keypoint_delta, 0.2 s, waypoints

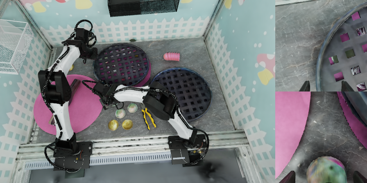R -175 878 394, -19 93 31, 86 0 51, 81. L -297 783 661, 5 88 48, 99 0 -11, 43. Camera 899, -2 89 46, 100 2 0

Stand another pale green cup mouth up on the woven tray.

R503510499499502498508499501 L500500500504500500496500500
